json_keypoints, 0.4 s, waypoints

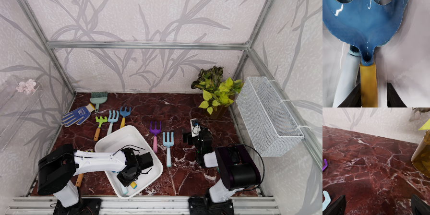R 377 -252 82, 92 16 -36, 21 -97 11, 94. L 124 84 22, 5 14 -99, 72 -69 -6, 35. Camera -135 -66 884, 64 -1 -77, 0 -100 1
{"right": {"points": [266.7, -270.7, 124.7, 365.5, -196.7, 75.8, 388.9, -307.4, 88.0]}, "left": {"points": [117.7, 66.8, 140.4, 143.8, 65.0, 20.0, 103.8, 103.3, 23.6]}}

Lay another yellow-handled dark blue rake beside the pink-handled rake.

{"right": {"points": [266.7, -270.6, 124.8, 365.6, -196.6, 75.9, 389.0, -307.3, 88.1]}, "left": {"points": [112.0, 71.7, 141.0, 125.4, 83.3, 21.9, 110.9, 97.0, 23.3]}}
